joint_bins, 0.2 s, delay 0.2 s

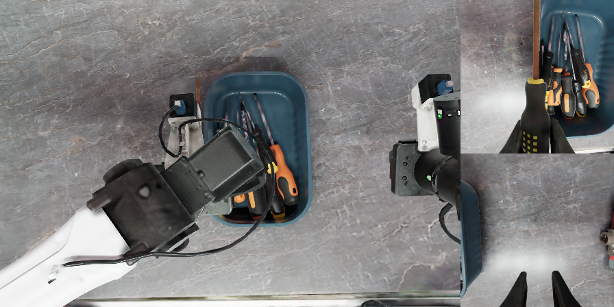R joints 13 69 51 -52 1 11, 256 -251 124, 33 6 -94, 3 -100 -5, 28. L joints -54 94 74 -56 -9 -55, 227 40 127, 26 -10 -96, 4 -99 11, 27. Camera 159 -1 777, 16 0 -99, -1 -100 0

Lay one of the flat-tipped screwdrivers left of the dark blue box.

128 128 128 128 128 128 75 133 115 116 131 123 135 0
